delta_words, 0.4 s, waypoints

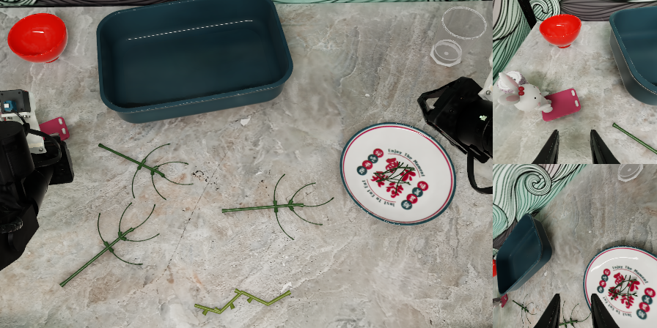R 253 515 349, -21 66 72, 78 56 -28, 31. L -335 622 359, -19 54 82, 98 9 17, 33. Camera 716, -1 89 45, 100 1 0

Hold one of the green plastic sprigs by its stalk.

R left 2 down 50 away 3 tipnear 27 cw 5 tipright 6 close 5 L right 95 up 21 near 38 tipnear 10 cw 30 tipleft 5 close 2
